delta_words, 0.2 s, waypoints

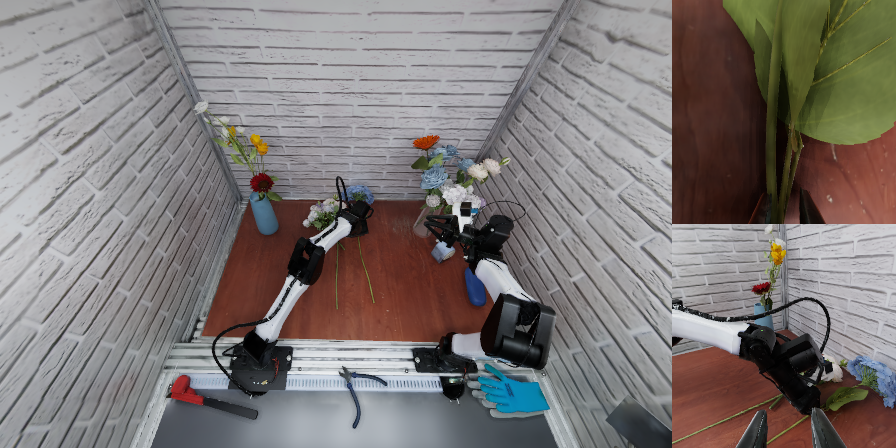R 312 584 481, -88 0 47, 47 2 88, 22. L 115 877 660, 23 86 45, 96 -27 2, 14. Camera 894, 1 78 63, 100 -1 0

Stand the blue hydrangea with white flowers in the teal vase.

R left 1 tipaway 0 close 1 L left 4 down 4 tipnear 1 ccw 1 close 1
